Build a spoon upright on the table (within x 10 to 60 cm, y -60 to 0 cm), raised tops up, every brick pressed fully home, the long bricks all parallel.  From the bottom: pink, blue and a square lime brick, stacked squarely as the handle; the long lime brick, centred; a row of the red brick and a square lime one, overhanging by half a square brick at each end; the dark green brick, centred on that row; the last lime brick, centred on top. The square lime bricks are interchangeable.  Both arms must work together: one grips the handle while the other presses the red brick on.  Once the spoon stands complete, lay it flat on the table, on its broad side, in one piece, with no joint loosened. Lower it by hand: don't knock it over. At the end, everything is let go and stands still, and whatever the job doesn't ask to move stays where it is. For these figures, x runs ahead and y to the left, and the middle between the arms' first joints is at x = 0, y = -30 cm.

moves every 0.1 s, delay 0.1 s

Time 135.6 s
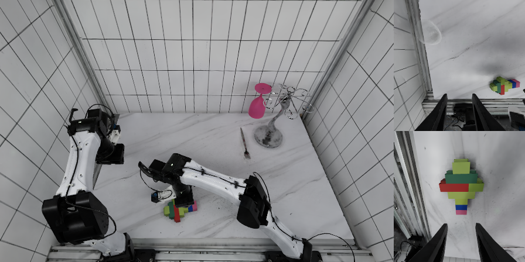C549 R491698332509600499484502599050 L425671359501599515600499498040

hold
hold
hold
hold
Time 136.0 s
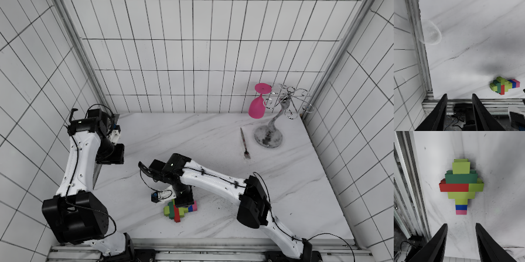C549 R491698332509600499484502599050 L425671359501599515600499498040

done
